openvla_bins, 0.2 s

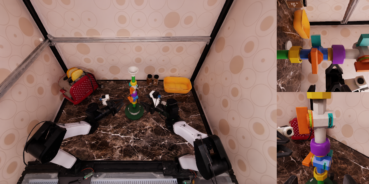R 43 48 796, -78 -44 44, 62 -59 51, 57. L -109 66 816, 79 -46 40, 1 -64 -77, 29. Camera 878, 1 -64 -77

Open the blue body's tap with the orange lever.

128 128 128 128 128 128 168 127 130 134 127 129 130 82
